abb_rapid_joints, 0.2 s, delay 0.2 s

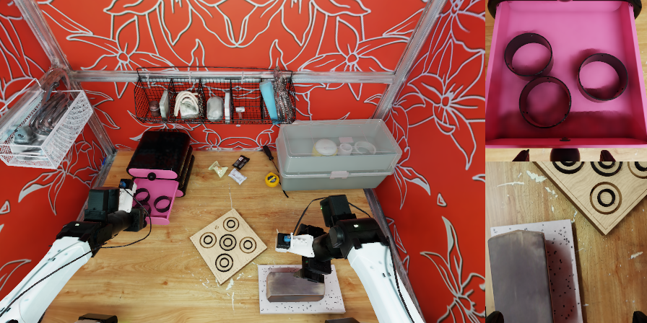R joints 8 64 59 -74 -26 -76, 187 -208 182, 12 45 -88, 99 -10 8, 91. L joints -3 68 47 -28 0 0, 328 286 157, 65 -4 -76, -6 -100 0, 46. Camera -74 -65 877, 66 2 -75, 2 -100 -1
T_ROB_R: MoveAbsJ [7.8,63.6,58.7,-73.8,-25.6,-76.1], vmax, fine, tool0;
T_ROB_R: g_MoveTo 91.3;
T_ROB_L: MoveAbsJ [-3.0,67.8,46.8,-28.1,0.0,0.1], vmax, fine, tool0;
T_ROB_L: g_MoveTo 45.9;

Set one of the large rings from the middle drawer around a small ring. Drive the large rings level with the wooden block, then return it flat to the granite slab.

T_ROB_R: MoveAbsJ [1.6,63.3,53.7,-79.6,-25.8,-89.0], vmax, fine, tool0;
T_ROB_R: g_MoveTo 92.3;
T_ROB_L: g_MoveTo 46.2;
